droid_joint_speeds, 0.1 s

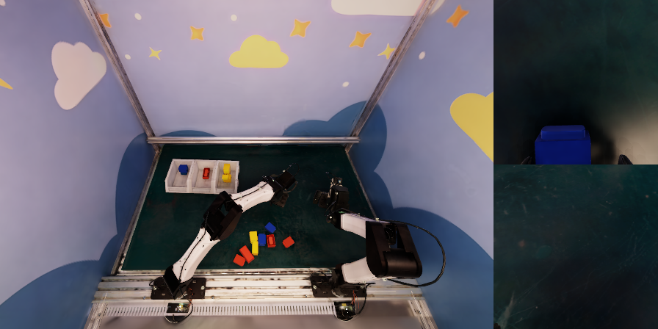R joints -2 86 29 20 10 8, 369 -350 63, 76 -20 -62, -27 -96 -1, 97. L joints -49 141 117 -44 -8 -20, 377 -106 21, 34 -18 -92, -47 -88 0, 53. Camera -113 48 908, 63 -1 -78, -1 -100 0

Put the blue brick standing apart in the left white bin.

[0.00, 0.00, 0.00, 0.00, 0.00, 0.00, 0.01, 0.00, 0.01, 0.01, 0.00, 0.00, 0.00, 0.45]
